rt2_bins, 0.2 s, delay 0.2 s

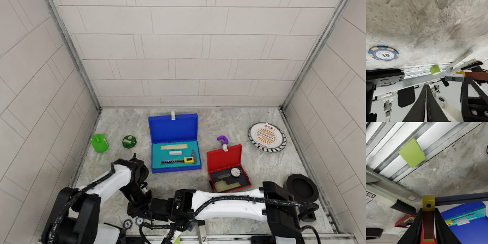R 94 57 88, 23 -2 -97, 53 84 11, 21. L 90 179 77, -44 -46 -77, 39 -87 29, 0. Camera -122 66 886, 65 -1 -76, -1 -100 1

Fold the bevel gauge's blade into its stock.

0 128 129 127 128 128 128 226 135 123 128 131 134 129 255
